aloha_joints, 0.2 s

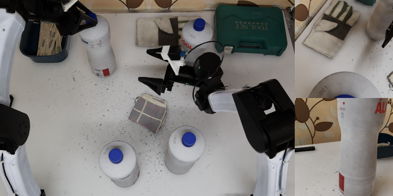R joints 22 124 59 66 -54 3, 412 6 151, 25 97 3, 97 -24 -2, 90. L joints -5 122 132 -70 42 45, 485 157 277, 33 -68 -65, -89 -46 3, 30. Camera -1 -2 854, 40 1 -92, 0 -100 -1
[-0.080, 2.123, 2.304, -1.220, 0.734, 0.786, 0.33, 0.377, 2.165, 1.037, 1.156, -0.939, 0.044, 1.00]

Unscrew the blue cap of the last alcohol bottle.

[-0.079, 2.128, 2.299, -1.198, 0.753, 0.796, 0.15, 0.377, 2.165, 1.037, 1.156, -0.939, 0.044, 1.00]
